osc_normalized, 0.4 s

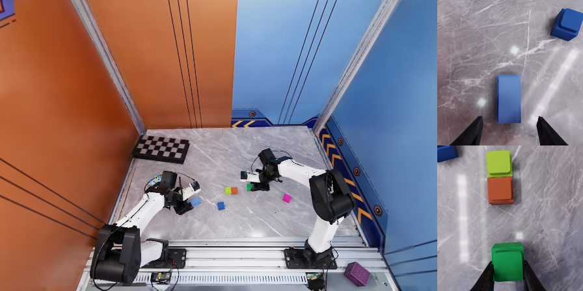R 313 -103 43, 2 43 -90, 100 -4 0, 31. L 226 215 52, 23 -39 -89, -85 -53 2, 61. Camera -121 59 900, 64 1 -77, 1 -100 -1

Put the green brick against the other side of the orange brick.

[-0.002, 0.051, -0.041, -0.002, -0.003, -0.001, 0.59, 0.001, 0.004, -0.003, 0.005, -0.003, 0.004, -0.31]
